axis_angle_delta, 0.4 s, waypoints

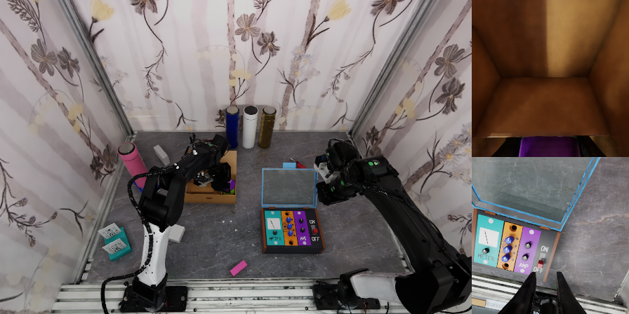R 252 -239 211, 23 6 -97, 26 -97 0, 23. L 395 76 57, 1 -36 -93, 100 -2 2, 51. Camera -116 62 882, 62 -2 -78, -1 -100 1

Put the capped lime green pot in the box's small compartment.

right position: 0.0 0.0 0.0; rotation: 0.34 -0.64 -0.69 0.1; gripper: 2.3
left position: -0.4 0.1 -1.8; rotation: 0.25 0.94 -0.24 2.2; gripper: 4.0
